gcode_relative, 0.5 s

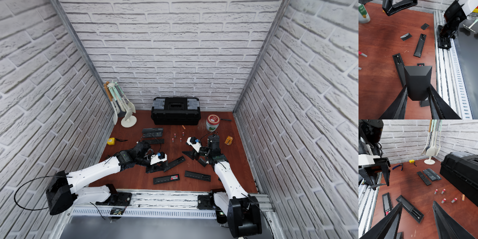R 257 -128 206, 33 89 -32, 94 -35 0, 60. L 159 15 155, 2 -74 -67, -99 -12 10, 39. Camera -112 -102 932, 63 2 -77, 3 -100 -1

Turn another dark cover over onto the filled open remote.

T1 G91 G1 X-0.2 Y0.4 Z0.6 A0.1 B-0.2 C0.1 S59.7
T2 G91 G1 X-19.0 Y-10.4 Z-41.2 A20.2 B1.1 C0.7 S28.8
